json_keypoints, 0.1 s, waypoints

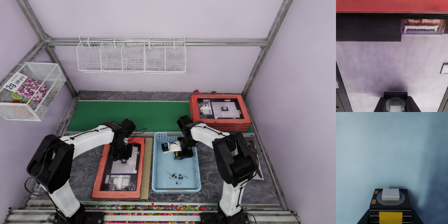R 296 -126 23, -4 27 -96, 99 13 0, 36. L 268 153 36, -1 0 -100, 1 -100 0, 24. Camera -108 -61 873, 63 0 -78, 0 -100 1
{"right": {"points": [300.7, -157.8, 138.2, 268.6, -129.6, 22.7, 323.9, -122.3, 22.6]}, "left": {"points": [269.9, 153.0, 155.8, 268.6, 131.6, 35.8, 268.2, 175.3, 35.9]}}

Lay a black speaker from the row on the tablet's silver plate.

{"right": {"points": [296.3, -159.4, 145.2, 257.2, -132.6, 29.7, 326.0, -123.3, 29.4]}, "left": {"points": [266.0, 155.7, 162.6, 264.9, 121.0, 42.8, 264.1, 189.2, 42.5]}}
